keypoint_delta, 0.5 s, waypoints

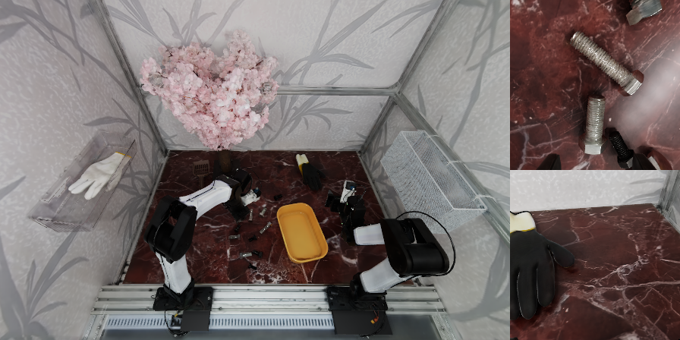R 386 778 502, 16 34 93, 99 -2 -17, 92. L -59 808 420, 12 99 9, 58 0 -82, 43. Camera 880, 1 77 63, 100 -1 0

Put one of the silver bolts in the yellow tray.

R500500500 L501499503507498497504499505
